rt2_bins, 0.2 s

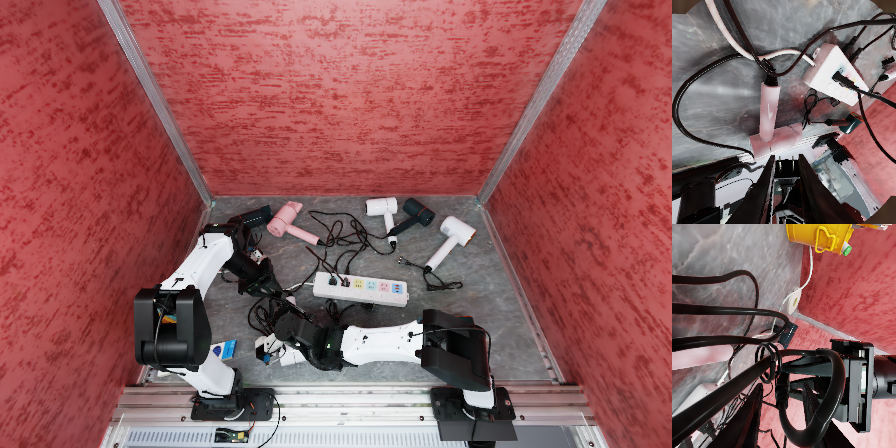R 215 199 144, 71 59 -39, 6 51 86, 40. L 256 214 138, -14 -52 -84, 37 -82 44, 26. Camera -90 44 877, 62 0 -78, 0 -100 0

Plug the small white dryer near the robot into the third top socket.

0 127 129 128 128 128 128 147 128 128 128 128 128 128 255
